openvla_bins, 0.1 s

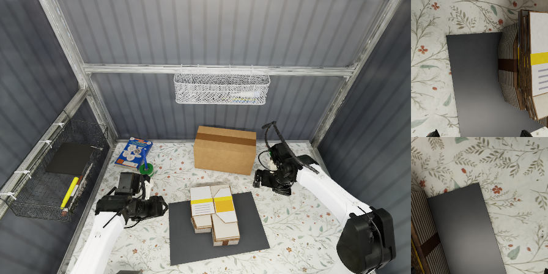R 248 206 844, -18 49 85, 96 28 4, 92. L -175 268 763, 36 34 87, 92 -30 -26, 60. Camera 902, 0 -69 -72

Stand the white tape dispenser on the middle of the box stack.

134 127 130 128 130 127 255 128 128 128 128 128 128 164
